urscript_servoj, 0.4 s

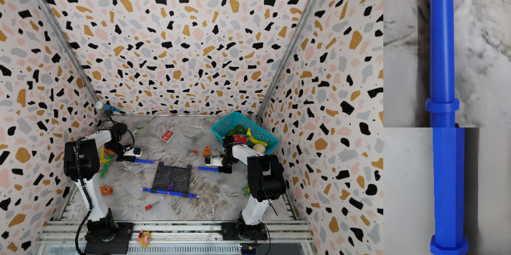R joints 7 102 59 -44 -12 -75, 300 -230 22, 3 22 -98, 99 -13 0, 16. L joints 8 123 84 -60 26 107, 364 281 22, -7 -46 -88, -99 13 1, 16. Camera -114 -55 889, 64 -1 -76, 0 -100 1
servoj([0.1269, 1.7843, 1.0267, -0.7628, -0.2131, -1.3058]) # right
rq_move(217) # right
servoj([0.1438, 2.1411, 1.4642, -1.0483, 0.4594, 1.8688]) # left
rq_move(217) # left

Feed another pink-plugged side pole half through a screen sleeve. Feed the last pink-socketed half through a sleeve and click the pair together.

servoj([0.1545, 1.7833, 1.0282, -0.7513, -0.2199, -1.2864]) # right
rq_move(255) # right
servoj([0.1167, 2.1276, 1.4385, -1.0211, 0.4640, 1.8356]) # left
rq_move(255) # left
